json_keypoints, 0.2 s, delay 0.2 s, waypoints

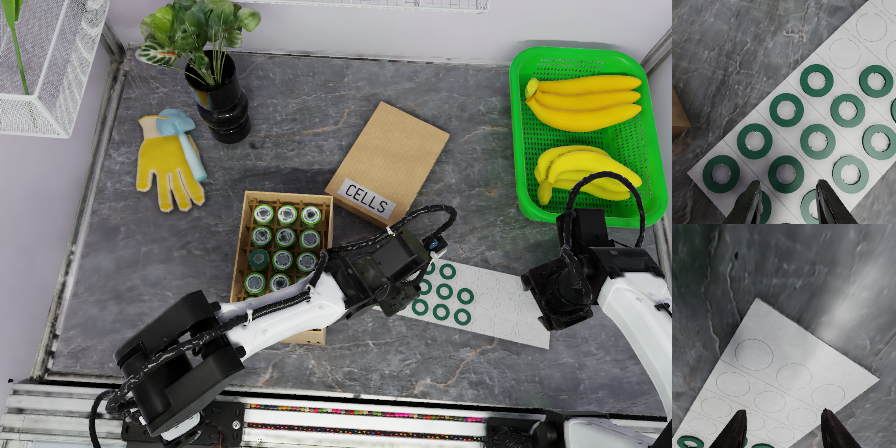R 227 -290 51, 2 3 -100, -91 -41 -3, 50. L 257 -57 49, 29 -44 -85, -82 -57 1, 37. Camera 43 53 901, 34 2 -94, 6 -100 0
{"right": {"points": [223.6, -293.8, 171.3, 258.5, -275.9, 52.6, 194.6, -304.8, 50.2]}, "left": {"points": [222.3, -4.4, 151.0, 233.9, -73.2, 49.2, 280.9, -40.5, 48.6]}}

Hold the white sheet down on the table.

{"right": {"points": [216.6, -296.3, 155.8, 250.4, -281.9, 36.4, 186.5, -309.9, 35.3]}, "left": {"points": [223.1, -4.1, 149.5, 234.2, -71.9, 46.9, 282.0, -39.0, 46.7]}}
